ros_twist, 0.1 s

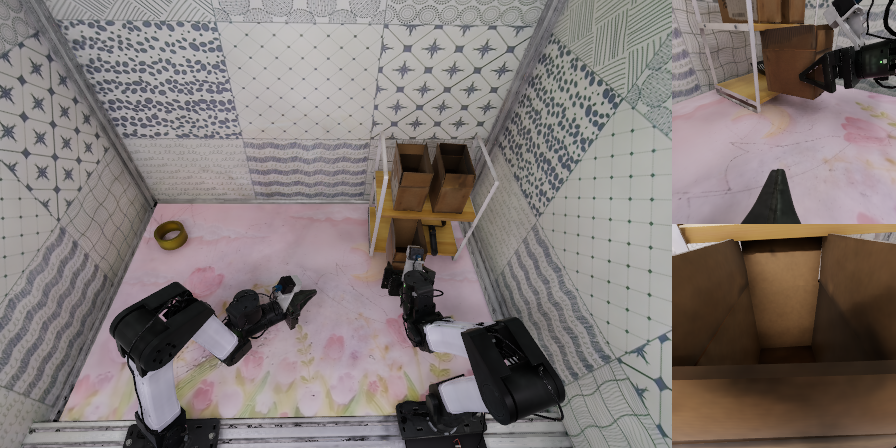R 355 -278 115, 93 -11 -34, -13 -99 -3, 82. L 288 -16 114, 48 -87 -10, -88 -48 0, 0. Camera -133 -28 888, 64 -7 -76, -7 -100 2

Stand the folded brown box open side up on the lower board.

right_twist: {linear: {x: 0.009, y: 0.004, z: -0.010}, angular: {x: -0.03, y: 0.05, z: -0.02}}
right_gripper: {position: 0.076}
left_twist: {linear: {x: 0.000, y: 0.000, z: 0.000}, angular: {x: 0.00, y: 0.00, z: 0.00}}
left_gripper: {position: 0.000}
